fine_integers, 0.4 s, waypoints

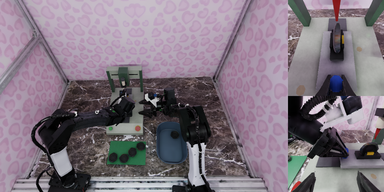R 396 -10 126, -10 99 -13, 99 10 -2, 67. L 410 91 98, 75 9 -65, 11 -99 -1, 19. Camera -123 -116 898, 62 10 -78, 12 -99 -3
39640,-993,12594,-12324,-13402,-10573,6709,40957,9103,9756,-27997,-1548,-12901,1897

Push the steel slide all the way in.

39621,-998,12578,-12325,-13401,-10571,6776,41643,8890,9760,-28041,-1242,-12849,1346
